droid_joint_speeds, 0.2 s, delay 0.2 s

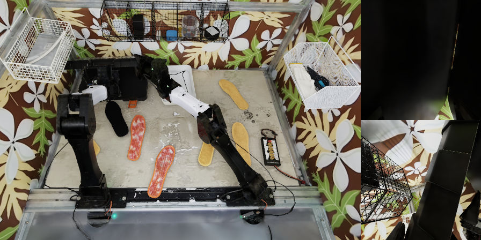R joints 39 158 145 14 -4 114, 578 188 218, 73 68 0, -29 31 -91, 40. L joints 0 121 82 1 -1 -92, 571 315 78, 78 3 -63, 63 3 78, 79. Camera -147 8 871, 52 -3 -85, -2 -100 2

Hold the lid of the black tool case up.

[0.00, 0.00, 0.00, 0.00, 0.00, 0.00, 0.60, 0.02, -0.50, -0.45, -0.20, 0.06, 0.20, 0.13]
